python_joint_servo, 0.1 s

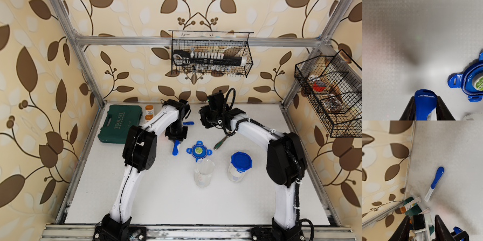R joints 28 118 97 -22 0 95, 499 -27 165, 64 37 -68, -63 -25 -73, 32. L joints -27 138 123 -75 3 -19, 416 90 60, -1 -5 -100, -15 -99 5, 27. Camera -134 67 885, 64 1 -77, 1 -100 0
right.servo_j([0.496, 2.066, 1.684, -0.377, -0.008, 1.654])
right.gripper.move(0.032)
left.servo_j([-0.465, 2.408, 2.143, -1.314, 0.045, -0.324])
left.gripper.move(0.027)

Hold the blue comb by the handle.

right.servo_j([0.616, 1.906, 1.365, 0.028, 0.205, 1.470])
right.gripper.move(0.033)
left.servo_j([-0.401, 2.279, 2.155, -1.339, 0.213, -0.718])
left.gripper.move(0.016)
